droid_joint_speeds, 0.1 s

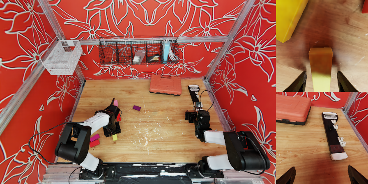R joints 2 82 16 37 12 -4, 349 -331 76, 87 -19 -46, -13 -98 15, 93. L joints -18 91 45 -46 0 -35, 223 233 18, -1 0 -100, 32 -95 0, 51. Camera -107 53 869, 63 1 -78, -1 -100 -2

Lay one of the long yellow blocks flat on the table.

[0.03, -0.15, 0.04, -0.29, -0.06, 0.01, 0.04, 0.00, 0.00, 0.00, 0.00, 0.00, 0.00, 0.50]
